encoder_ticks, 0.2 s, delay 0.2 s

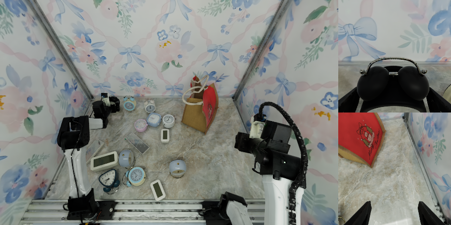R joints -19 50 65 -62 -4 -4, 230 -372 273, 67 -17 -73, -24 -97 0, 65. L joints 7 139 84 41 7 2, 637 365 66, 97 0 -26, 0 -100 0, 91. Camera -46 -48 796, 63 0 -78, 0 -100 0
1833,2613,2790,1345,2005,2004,65,2127,3629,2998,2513,2126,2075,91

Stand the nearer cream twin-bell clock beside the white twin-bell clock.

1833,2613,2790,1345,2005,2004,66,2127,3525,2982,2534,2126,2077,92
